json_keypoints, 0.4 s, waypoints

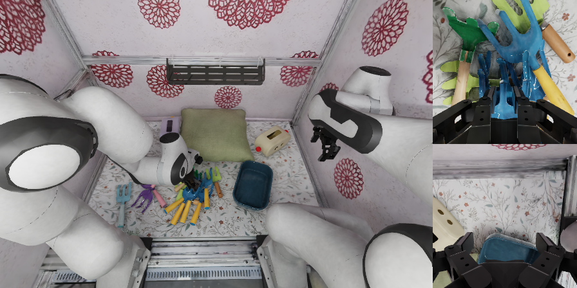R 297 -441 302, 0 1 -100, -100 4 0, 85. L 265 62 66, -8 -15 -99, -49 -85 17, 23. Camera -129 -35 868, 63 -2 -78, -2 -100 1
{"right": {"points": [297.1, -442.1, 422.3, 349.3, -443.3, 302.2, 244.4, -439.2, 302.5]}, "left": {"points": [274.7, 79.8, 184.1, 254.1, 43.4, 69.6, 275.5, 80.2, 62.2]}}

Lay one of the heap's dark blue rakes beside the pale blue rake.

{"right": {"points": [296.6, -441.9, 421.5, 348.8, -443.1, 301.4, 243.9, -439.1, 301.6]}, "left": {"points": [273.4, 80.0, 184.1, 252.3, 45.1, 69.2, 274.1, 81.7, 62.2]}}
